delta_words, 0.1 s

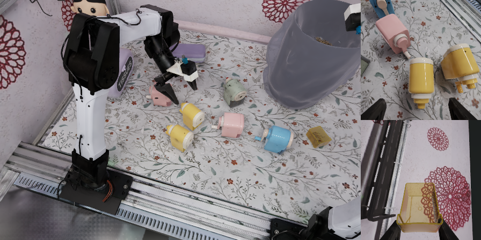R 433 268 538, -38 -23 89, -23 -91 -34, 47. L 2 573 455, 49 70 -52, -73 -1 -69, 74. Camera 695, -2 85 53, 100 2 0

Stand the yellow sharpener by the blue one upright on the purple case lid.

R left 10 up 3 near 30 tipnear 15 ccw 5 tipleft 26 close 14 L left 1 up 4 near 2 tipnear 1 open 1
